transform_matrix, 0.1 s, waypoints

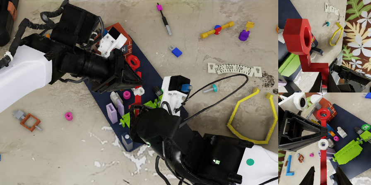R 252 -5 151, 73 38 -57, -2 -82 -58, 40. L 327 4 152, -1 -82 -58, -5 -58 82, 9. Camera 11 17 709, 46 -3 -89, -3 -100 2
right matrix: 0.683 -0.021 0.730 0.252 -0.434 -0.816 0.382 -0.005 0.588 -0.578 -0.566 0.151; gripper: 0.040
left matrix: 0.999 -0.047 -0.014 0.327 -0.038 -0.576 -0.817 0.004 0.030 0.816 -0.577 0.152; gripper: 0.009

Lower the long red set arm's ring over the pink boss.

right matrix: 0.684 -0.009 0.729 0.252 -0.430 -0.812 0.394 -0.004 0.589 -0.583 -0.559 0.153
left matrix: 0.999 -0.040 -0.009 0.326 -0.031 -0.579 -0.815 0.003 0.028 0.814 -0.580 0.151; gripper: 0.000
